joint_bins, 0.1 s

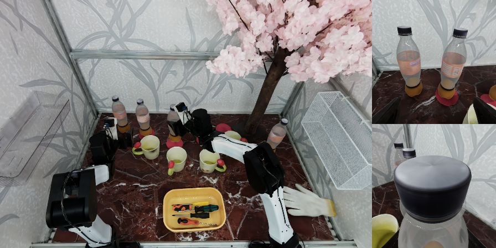R joints 35 127 95 18 -12 -6, 515 95 193, 66 71 -24, 74 -67 5, 62. L joints 10 90 37 44 17 0, 452 332 183, 98 -14 -16, -13 -99 6, 94. Camera -142 51 886, 67 -1 -74, 1 -100 2

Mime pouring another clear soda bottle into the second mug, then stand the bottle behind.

128 128 129 127 128 127 57 130 137 133 133 125 129 255
